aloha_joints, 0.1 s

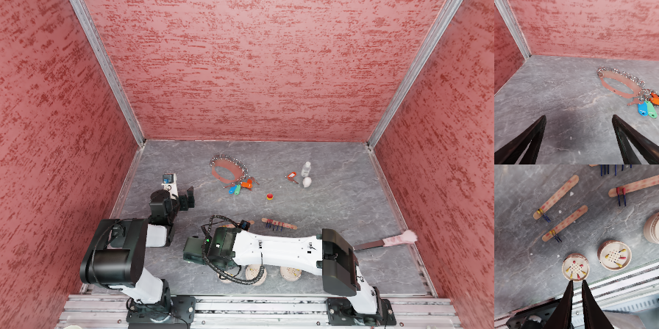R joints 79 122 107 -74 16 104, 126 95 109, 28 -5 -96, -42 -90 -8, 12. L joints 2 90 21 47 3 -4, 388 308 98, 93 -2 -37, 0 -100 7, 92. Camera -124 56 882, 63 -1 -77, 1 -100 1
[0.032, 1.563, 0.365, 0.819, 0.047, -0.064, 1.00, 1.375, 2.135, 1.874, -1.288, 0.279, 1.822, 0.13]

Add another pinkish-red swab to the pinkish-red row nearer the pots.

[0.032, 1.563, 0.365, 0.819, 0.047, -0.064, 1.00, 1.401, 2.189, 1.901, -1.294, 0.363, 1.903, 0.14]
